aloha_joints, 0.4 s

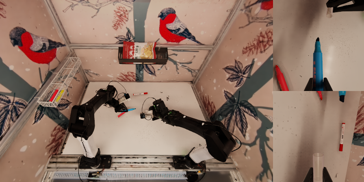R joints 38 87 50 -7 3 -72, 327 -60 116, 58 39 -72, 73 16 67, 14. L joints -10 106 77 -56 46 53, 325 119 130, -8 -71 -70, -90 -26 36, 14. Camera -100 46 874, 64 0 -77, 0 -100 1
[-0.183, 1.842, 1.349, -0.973, 0.802, 0.918, 0.15, 0.666, 1.520, 0.867, -0.130, 0.051, -1.253, 0.15]

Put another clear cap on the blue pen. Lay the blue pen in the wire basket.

[-0.217, 1.850, 1.393, -0.983, 0.839, 0.890, 0.00, 0.724, 1.535, 0.897, -0.020, 0.142, -1.196, 0.00]
